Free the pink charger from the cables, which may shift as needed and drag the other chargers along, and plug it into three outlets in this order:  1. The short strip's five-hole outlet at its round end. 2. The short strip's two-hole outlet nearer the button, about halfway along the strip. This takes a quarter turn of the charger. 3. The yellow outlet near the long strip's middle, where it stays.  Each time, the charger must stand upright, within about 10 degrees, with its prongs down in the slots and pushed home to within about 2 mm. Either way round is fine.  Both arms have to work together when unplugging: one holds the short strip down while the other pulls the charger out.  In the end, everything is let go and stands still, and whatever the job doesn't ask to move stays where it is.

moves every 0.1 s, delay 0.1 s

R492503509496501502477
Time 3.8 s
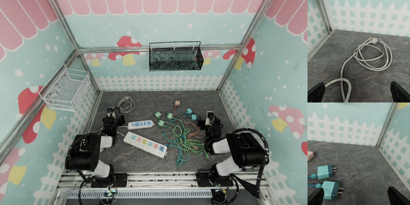C550 R590690375519516597597481484093 L425694382485533593599497517093

R483505519493501503477
R476506529489503505487
R474509532487504507500
R479517529484506507500
R480525526481507507500
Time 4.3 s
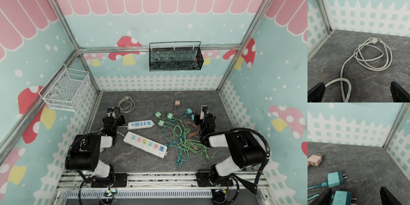C550 R581688385516523596598484488070 L425694382485533593599497517093

R480526526480508507500
R478524527481508507500
R478522526481508507500
R478524525481507507500
R477524524481507506500
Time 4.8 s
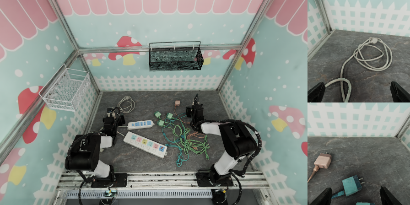C550 R569693399517542589598490486070 L425694382485533593599497517093

R485521515485506504500
R485521514485506504500
R483521516484506505500
R478519524483506505500
R475519524483506506500
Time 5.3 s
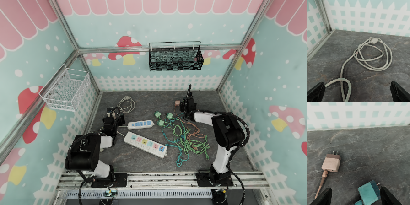C550 R561698410517557580598494484070 L425694382485533593599497517093

R477520517483505505500
R481522511483504504500
R485522506485504504500
R490519501488503503500
R491516500489503502500
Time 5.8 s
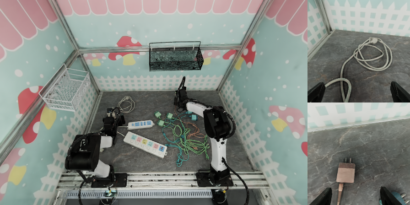C550 R552701420516569571598497480070 L425694382485533593599497517093

R492514500491502502500
R490511503492502502500
R492511501493502501500
R492510501493502501500
R493510500494502501500
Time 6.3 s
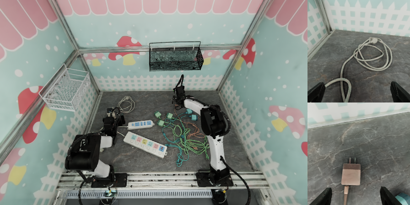C550 R549703423515574566598498479070 L425694382485533593599497517093

R493510501494502501500
R494509500494501501500
R495509498495501501500
R497508496496501500500
R498508496497501500500
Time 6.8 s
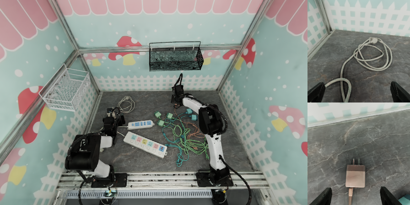C550 R547704424515576563598499478070 L425694382485533593599497517093

R498507497
R498506497
R498506497
R499503498
hold
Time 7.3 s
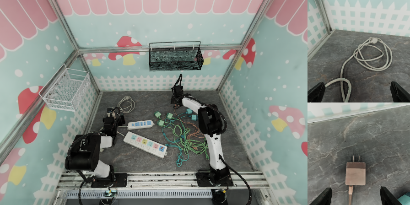C550 R547706423515578561598498478070 L425694382485533593599497517093

hold
hold
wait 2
R501509506
R501517510500501500500
R501519511
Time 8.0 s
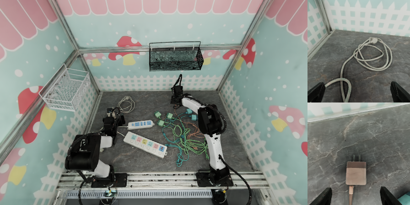C550 R546707424515578561597498478070 L425694382485533593599497517093

R502519510
R502513510501501500500
R501507512503501501500
R501504512503501501500
R502504509503501501500
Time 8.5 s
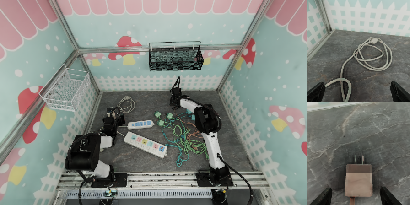C550 R546715426516579559597497478070 L425694382485533593599497517093

R503504508503501501500
R504505508
R505507508
R505508507
R505505506
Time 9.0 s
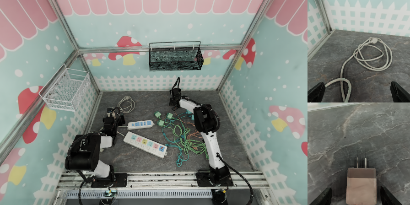C550 R546717427516579560597498477070 L425694382485533593599497517093

R504501505
R504498505
R503498505
R504498505
R504499504
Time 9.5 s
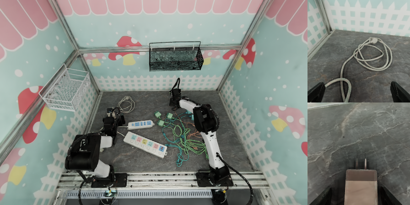C550 R546718428516578560597498477070 L425694382485533593599497517093

R502500502
hold
hold
R499502499
R499501498
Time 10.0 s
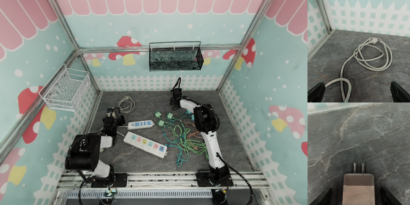C550 R547718429516577561597499476070 L425694382485533593599497517093

R499502498
R499502498
R499502498
R500502498
R500502498
R500501499
R500502499499500499460
R501501499499500499460
R501501499499500499460
R501501499499500499461
R501501499499500500461
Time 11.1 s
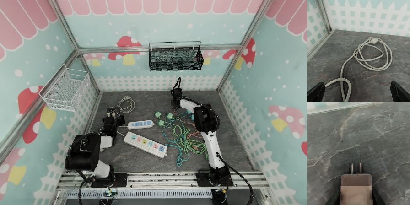C550 R547718429516577561597499476040 L425694382485533593599497517093

R501501499499500500461
hold
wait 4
R500493499503500499490 L507496499497502499462
R500484499507500498490 L514493498495504497462
R500472498512500497490 L524485498492507495480
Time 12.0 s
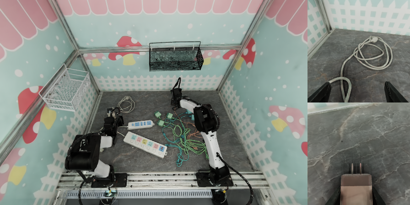C550 R547718429516577561597499476040 L426695382486536592599497517065

R501460497517500497490 L533475500491510493500
R497451492519496498490 L539474499488511492500
R491442491522492501490 L541480495484512491500
R484436488524487506490 L541487491480512491500
R477429488527483510490 L541489488479513491500
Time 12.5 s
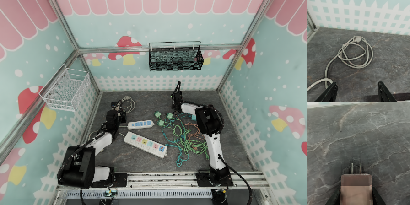C550 R547716421515573567598496482040 L439684383500545589599491504056

R478434498524486510490 L528494488484509494500
R474435497524484512490 L529492487484509494500
R471438492524482513490 L532490487484509493500
R470440480523478514490 L540481490484512491500
R467435478524476514490 L543481491483513490500
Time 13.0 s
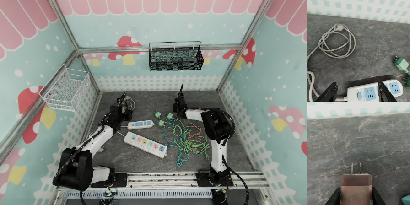C550 R543708412496564577600506500040 L451680380515560578598483494056

R465431479525476515490 L542491488481513491500
R465431478525475516490 L542496486479513491500
R465435475525475516490 L542496484479513491500
R466439473525475516490 L542493485480513491500
R466442471525474516490 L543491485481513491500
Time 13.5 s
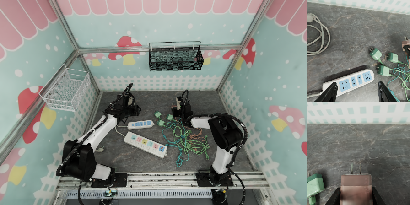C550 R535700400468552580595517527040 L467674380534571561594470483056

R466443469525474516490 L543491484481513491500
R465443467525473517490 L543491483480513491500
R465443464525473517490 L542490483480513491500
R466443463526473517490 L542489482480514491500
R468443463525474517490 L539490482481513491500
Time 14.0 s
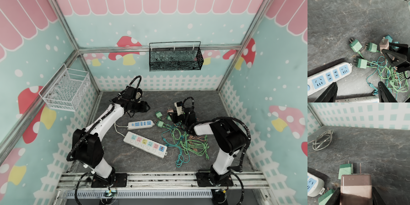C550 R526696387441536572581525553040 L484670378549577540587457476056

R474446472523479515490 L529493482484510493500
R478448475521482513490 L524494482485509494500
R481453476519484512490 L520494483487508495500
R483460476517485511490 L520492486488507495500
R485463477516486510490 L518493486490506495500
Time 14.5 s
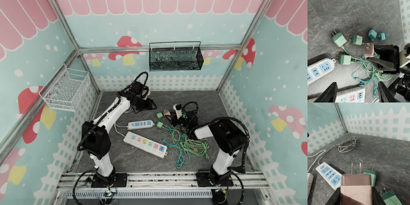C550 R519689379424520562565525572040 L494668376558578523581447474056

R488467482514489509490 L513495487491505496500
R490472484512491508490 L511495488492504497500
R491476485511492507490 L511494490493504497500
R492478484510492507490 L512494491493504497500
R492478484510492507490 L512494490493505497500
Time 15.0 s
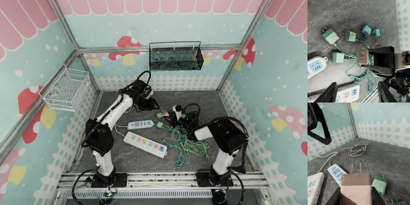C550 R516685375417511555556523580040 L499667375562577515578443474056

R493478484510492507490 L512495490493505497500
R494479487509494506490 L509496490493504497500
R496480489508496506490 L507496490495503498500
R497481491507497505490 L505496490496503498500
R497482492506497505490 L504496491496502498500
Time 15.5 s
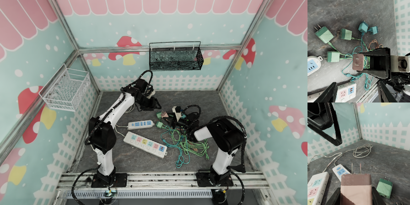C550 R514684372414507551551521583040 L501667375563577511576441474056

R498483493506497505490 L503496492497502498500
R498483493506497505490 L503496492497502498500
R498484494505498504490 L503496494497502499500
R498486496505499503490 L502496496
R499489498504499502490 L501498498
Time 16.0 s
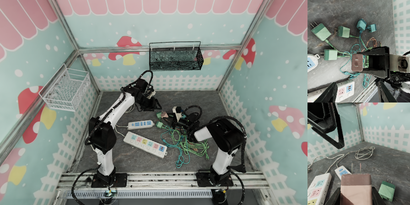C550 R514682371413504549549520585040 L502666373564576508575439475056

R500491499503500502490 L500502498
R501493500 L500503499
R501495500 L500503500
R501497500 L500503500
R501497500 L500502501
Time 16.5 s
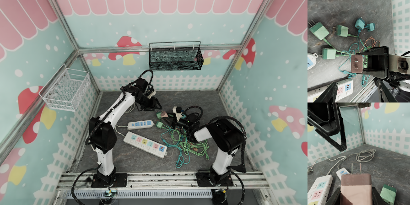C550 R513681370413502549548519586040 L502665373565576507575438475056

R501497501
R500498501
hold
hold
hold
